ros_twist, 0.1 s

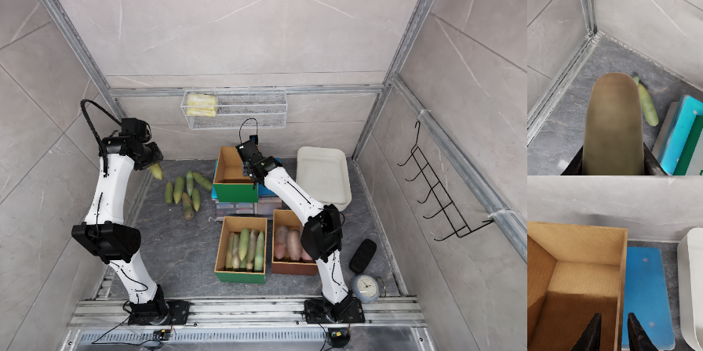R 488 -35 252, 75 5 -66, 7 -100 1, 26. L 466 359 313, 56 22 -80, 50 -86 11, 40. Camera -109 -72 913, 63 1 -78, -1 -100 -2

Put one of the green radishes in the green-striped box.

right_twist: {linear: {x: -0.072, y: -0.118, z: 0.015}, angular: {x: 0.06, y: -0.20, z: 0.73}}
right_gripper: {position: 0.026}
left_twist: {linear: {x: 0.000, y: 0.000, z: 0.000}, angular: {x: 0.00, y: 0.00, z: 0.00}}
left_gripper: {position: 0.033}
